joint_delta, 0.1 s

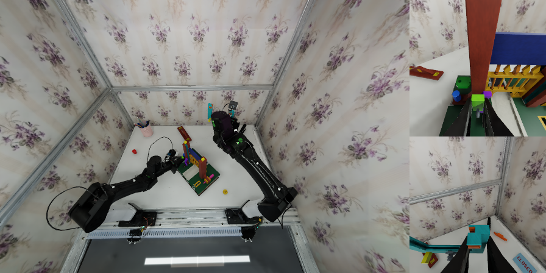R joints 36 82 99 -37 58 21, 364 -211 452, 91 -38 -18, -40 -91 -7, 22. L joints -30 77 25 35 19 4, 305 68 154, 62 -73 -27, -76 -65 2, 16. Camera -128 -71 883, 65 -1 -76, -2 -100 0

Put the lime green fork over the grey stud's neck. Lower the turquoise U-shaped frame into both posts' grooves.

R500500500500500500478 L500506499507500503484
